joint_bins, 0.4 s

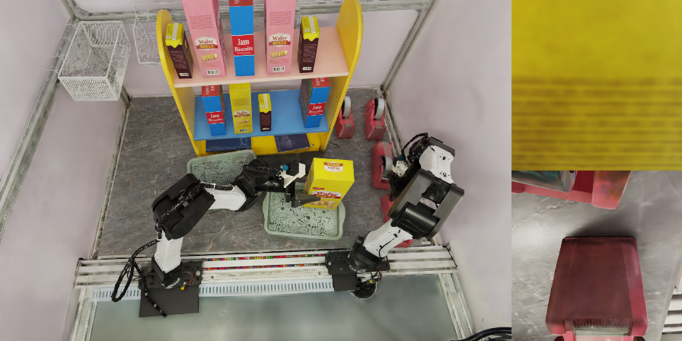R joints -38 94 65 -70 6 -33, 183 -469 80, -17 2 -99, -10 -99 0, 40. L joints -54 112 56 60 45 -1, 199 -168 201, -15 -99 5, -99 15 0, 81. Camera -155 24 992, 47 -2 -88, -7 -100 -2

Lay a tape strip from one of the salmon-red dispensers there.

128 128 128 128 128 128 47 128 128 128 128 128 128 226
